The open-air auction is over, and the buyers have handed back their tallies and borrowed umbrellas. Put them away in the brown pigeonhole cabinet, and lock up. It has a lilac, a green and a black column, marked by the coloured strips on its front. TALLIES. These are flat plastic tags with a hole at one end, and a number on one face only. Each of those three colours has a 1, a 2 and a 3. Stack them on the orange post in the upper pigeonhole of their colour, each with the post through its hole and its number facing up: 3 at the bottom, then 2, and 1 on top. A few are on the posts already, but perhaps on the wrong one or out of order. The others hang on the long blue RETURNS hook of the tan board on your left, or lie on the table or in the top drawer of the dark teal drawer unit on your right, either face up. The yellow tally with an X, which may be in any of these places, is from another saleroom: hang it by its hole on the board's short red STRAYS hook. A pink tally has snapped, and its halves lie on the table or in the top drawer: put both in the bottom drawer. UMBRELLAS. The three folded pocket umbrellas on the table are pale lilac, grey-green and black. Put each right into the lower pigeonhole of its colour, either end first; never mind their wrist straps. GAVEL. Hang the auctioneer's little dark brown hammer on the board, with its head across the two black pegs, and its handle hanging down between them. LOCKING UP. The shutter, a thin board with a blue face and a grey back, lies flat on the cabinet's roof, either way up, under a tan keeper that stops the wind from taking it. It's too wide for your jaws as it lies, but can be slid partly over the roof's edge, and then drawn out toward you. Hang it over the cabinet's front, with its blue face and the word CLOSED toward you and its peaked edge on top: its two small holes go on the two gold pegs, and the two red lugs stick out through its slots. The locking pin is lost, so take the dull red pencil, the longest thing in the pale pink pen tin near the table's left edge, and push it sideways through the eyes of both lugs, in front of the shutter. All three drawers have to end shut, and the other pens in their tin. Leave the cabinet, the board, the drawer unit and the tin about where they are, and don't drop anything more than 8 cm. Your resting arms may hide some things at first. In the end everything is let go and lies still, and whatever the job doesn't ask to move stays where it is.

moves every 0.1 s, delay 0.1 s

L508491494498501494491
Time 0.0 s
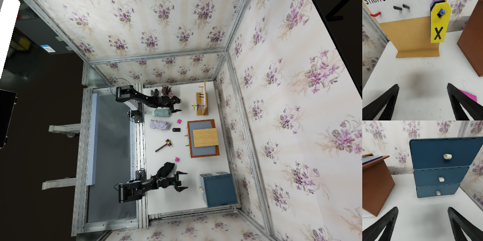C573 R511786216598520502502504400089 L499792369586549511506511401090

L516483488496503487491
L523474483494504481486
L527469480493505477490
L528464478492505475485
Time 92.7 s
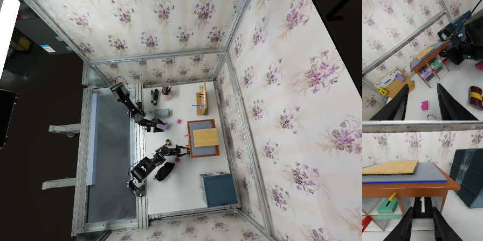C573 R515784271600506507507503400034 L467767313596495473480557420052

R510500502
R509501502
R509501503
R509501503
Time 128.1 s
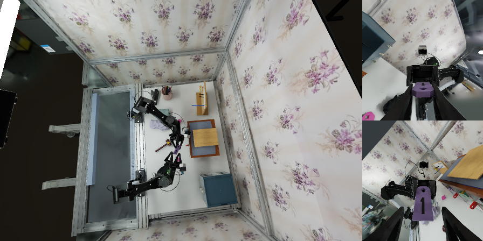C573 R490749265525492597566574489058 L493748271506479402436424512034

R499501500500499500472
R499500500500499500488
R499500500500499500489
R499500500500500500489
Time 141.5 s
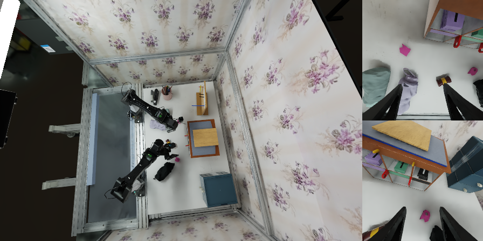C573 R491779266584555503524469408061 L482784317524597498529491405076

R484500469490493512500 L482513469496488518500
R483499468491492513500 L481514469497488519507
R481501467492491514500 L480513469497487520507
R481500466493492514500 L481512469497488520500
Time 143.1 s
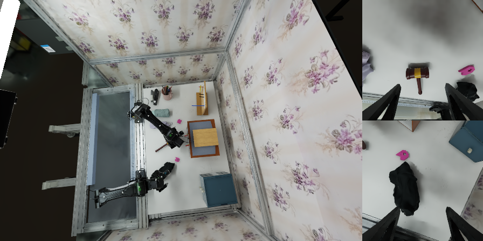C573 R466784219541590513558485420085 L477801289490599488555495417083

R473512511512483506500 L488503504503499506500
R481506511511487504500 L490503504502500505500
R490505511508489501500 L493502504502500504500
R497505510506492499500 L496501502
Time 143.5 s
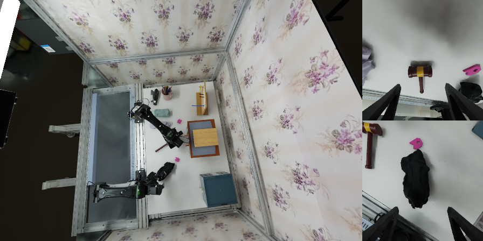C573 R458788220532591524566496425088 L474802290486598489555499417083

R501506509504494498500 L498500501
R505504507504496497500
R508501506503497495500
R510500505503498494500 L502499499
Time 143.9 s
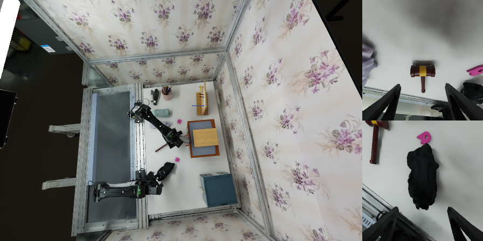C573 R455793221527592529570502428088 L473802291484598491555501417083

R510500505503498494500 L502499499
R510499505503498495500 L502499499
R511497505502498495500 L502499499
R511494504502498494500 L502499499
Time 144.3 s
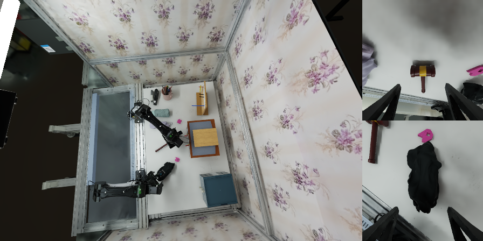C573 R455795222528592529570502429088 L473802291484598491555501417083

R511493503502499494500 L502499499
R509493503502499495500 L502499499
R509493504502498495500
R509493504502498496500
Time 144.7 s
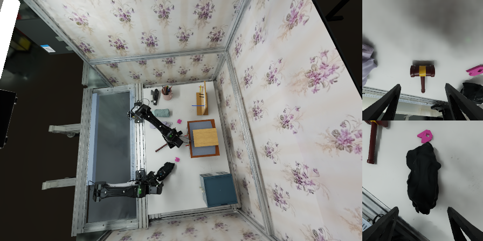C573 R455795222528591530570501429088 L474802291484598490555501417083

R508493503502499496500
R506494502501499497500
R505494501501499497500
R504495501
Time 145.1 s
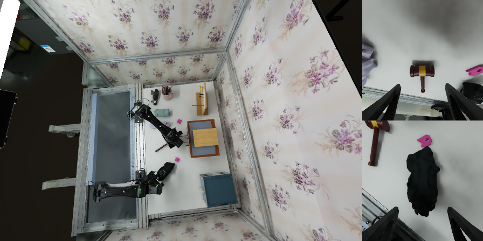C573 R457795222530590531571501429088 L474802290485598490555501417083

R503496500
R502496500
R501498499
hold
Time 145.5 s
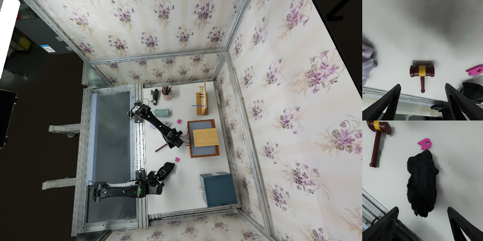C573 R458794223532589532572500430088 L474802290485598490555500417083

hold
hold
L498510499
L497518499
L495520500
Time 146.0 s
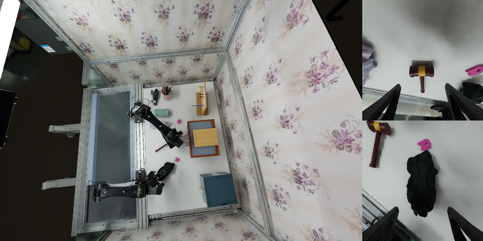C573 R458793223532589532571500430088 L474803290485598490555499417083

L494522500
L495520499
L496519498
L496516499
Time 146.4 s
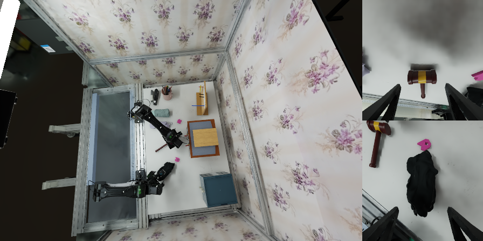C573 R458793223532589532571500430088 L473808290485598490555500416083

L496514500
L496514500
L495514501
L495515501
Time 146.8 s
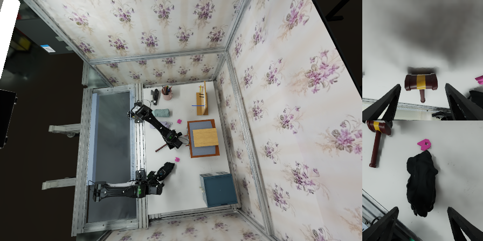C573 R458793223532589532571500430088 L473811289486598490554499416083

L495514501
L495511501
L495508501
L495506502
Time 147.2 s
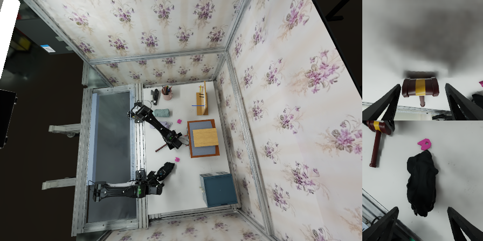C573 R457794223531589532571500430088 L473813289486598489554499416083

L495506503
L495506503
L495506503
L496504502
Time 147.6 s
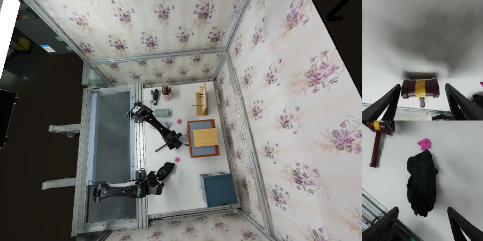C573 R457794223531589532571500430088 L472814289486598490555499416083

L497502501
L498501501
hold
hold
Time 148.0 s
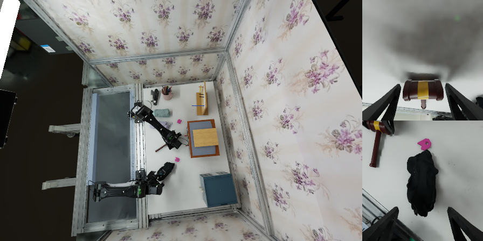C573 R457794223531589532571500430088 L471815290485598490555501417083

hold
hold
L501499500499499500468
L501499500499499500468
L500499500499499500483
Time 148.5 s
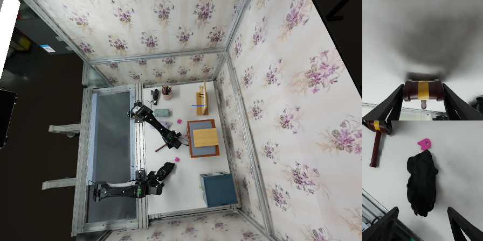C573 R457794223531589532571500430088 L471815290485598490555500417060

L501499500500500500491
L501499500500500500491
L501499500500500499491
L502477503
L503455505500500497490
L512441520502502490490
L522432532504505482490
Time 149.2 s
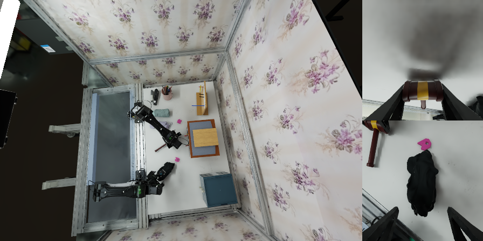C573 R457794223531589532571500430088 L471812290484598491556501417060

L529434547506507476490
L533441556509509474490
L532451559511510473490
L531456559513511473490
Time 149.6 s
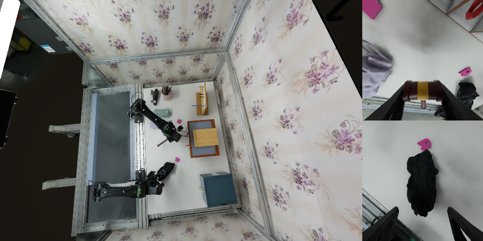C573 R457794223531589532571500430088 L479793302505600493552492415060

L531461552512511474490
L532462545510510475490
L531465539509509476490
L531467537509509477490
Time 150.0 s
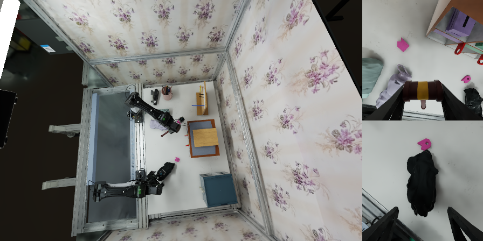C573 R457794223531589532571500430088 L486783319526597502544490411060

L531467538509509476490
L531467535508509476490
L531466536508509475490
L533465536508509474490
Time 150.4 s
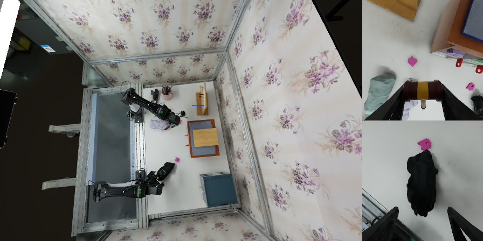C573 R457794223531589532571500430088 L492778331541591505536489407060

L533466533508508475490
L534466534508508474490
L536465535508508473490
L533467532508508474490
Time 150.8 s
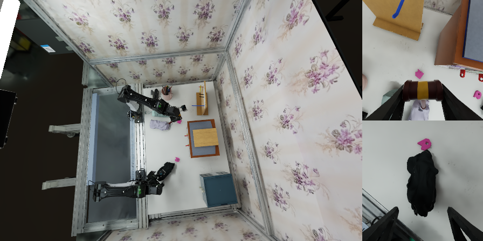C573 R457794223531589532571500430088 L498775343555583507529489405060

L535465532508509473490
L536464531508510471490
L534464528507510472490
L535463529507510471490
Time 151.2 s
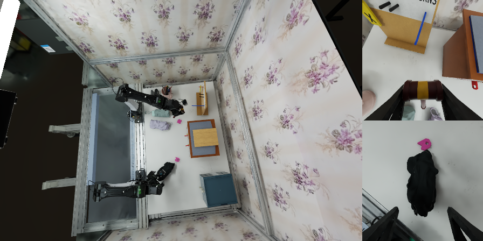C573 R457794223531589532571500430088 L504774355568573510524491403060

L537460529508511469490
L534460526507510471490
L534459527508511469490
L536459528509512468490
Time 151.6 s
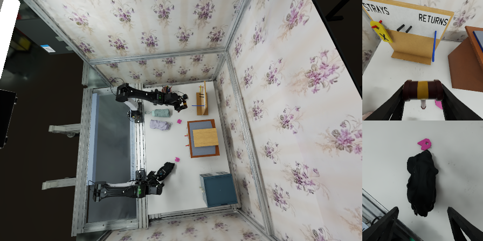C573 R457794223531589532571500430088 L510773365580560508517491402060

L533463525509511471490
L533467525510510472490
L531468521510510473490
L528468520509510473490
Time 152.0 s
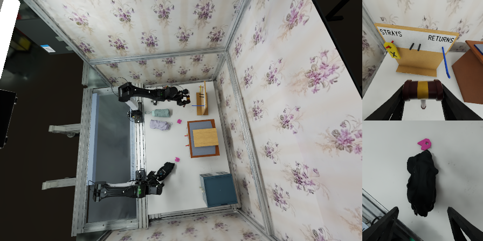C573 R457794223531589532571500430088 L516771374588547506510492401060

L523468517509508476490
L523466510508507479490
L523466504507506483490
L522468503506504485490
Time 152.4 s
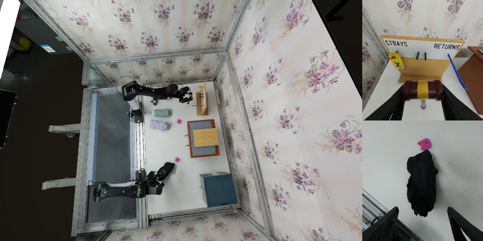C573 R457794223531589532571500430088 L522772380593536502504494400060

L521467503506503486490
L521465504506503486490
L520465504506502486490
L520466505506502487490
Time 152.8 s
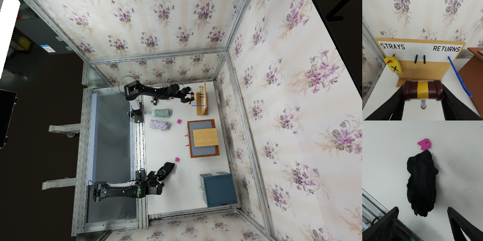C573 R457794223531589532571500430088 L525772380594533500502494400060

L518468505506502488490
L515468504506502488490
L512469504505501488490
L511470504505501489490
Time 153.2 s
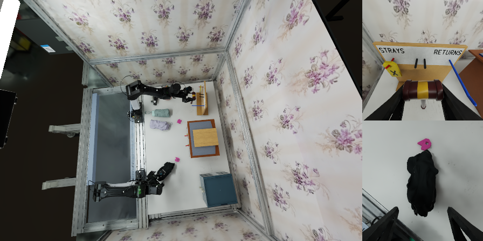C573 R457794223531589532571500430088 L527771381595532500501495400060

L510470504505501489490
L510471503505501489490
L510470503505501489490
L509473503505501490490
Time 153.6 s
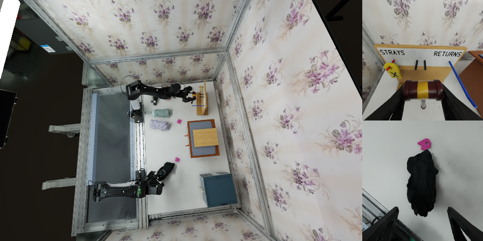C573 R457794223531589532571500430088 L528769381595530500501496400060

L506480502503501493490
L503489501502500496490
L501497500
hold
